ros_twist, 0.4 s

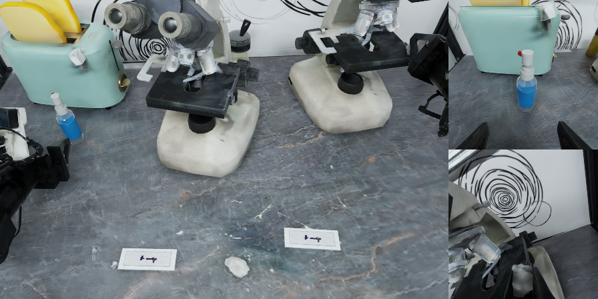R 485 -364 206, 100 4 -5, 1 -91 -42, 23. L 393 327 76, 97 -7 -23, -7 -100 1, 72. Camera -59 3 553, 66 -1 -75, -4 -100 -2

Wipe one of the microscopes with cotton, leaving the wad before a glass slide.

right_twist: {linear: {x: 0.000, y: 0.001, z: 0.000}, angular: {x: 0.00, y: 0.00, z: 0.00}}
right_gripper: {position: 0.015}
left_twist: {linear: {x: 0.000, y: 0.000, z: 0.000}, angular: {x: 0.00, y: 0.00, z: 0.00}}
left_gripper: {position: 0.072}
